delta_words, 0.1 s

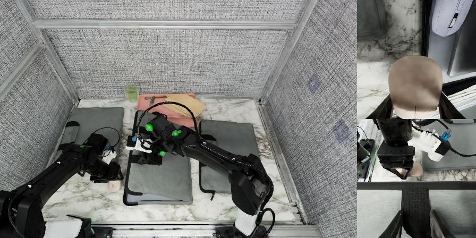R -145 699 364, -71 71 -2, -3 1 100, 35. L -270 808 323, 29 96 1, 96 -29 3, 56. Camera 887, 0 78 63, 100 0 0

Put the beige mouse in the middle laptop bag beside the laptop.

R right 0 close 14 L right 36 down 4 away 3 ccw 2 tipright 3 close 13
